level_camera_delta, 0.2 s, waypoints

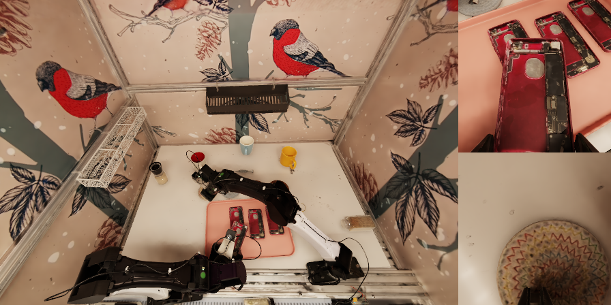R -147 836 483, -39 88 27, 55 -1 84, 9. L -27 783 205, 28 70 65, 92 0 -40, 66. Camera 863, -3 74 67, 100 4 0

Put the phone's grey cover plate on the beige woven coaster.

R499500501500500501497 L501500500500501500459
